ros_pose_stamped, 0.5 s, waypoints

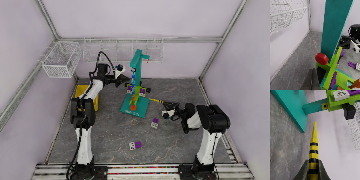R 423 -180 72, 70 69 -16, 28 -6 96, 17. L 527 95 229, 24 -93 -26, -97 -25 -1, 0. Camera -102 56 877, 63 -1 -77, -1 -100 1
right_pose: {position: {x: 0.4226, y: -0.1796, z: 0.0721}, orientation: {x: 0.375, y: 0.664, z: 0.622, w: 0.178}}
right_gripper: {position: 0.0174}
left_pose: {position: {x: 0.5269, y: 0.0946, z: 0.2288}, orientation: {x: 0.626, y: -0.488, z: 0.482, w: 0.370}}
left_gripper: {position: 0.0000}

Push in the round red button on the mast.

right_pose: {position: {x: 0.4164, y: -0.1996, z: 0.0981}, orientation: {x: 0.335, y: 0.654, z: 0.649, w: 0.199}}
right_gripper: {position: 0.0037}
left_pose: {position: {x: 0.5276, y: 0.0953, z: 0.2294}, orientation: {x: 0.627, y: -0.487, z: 0.483, w: 0.370}}
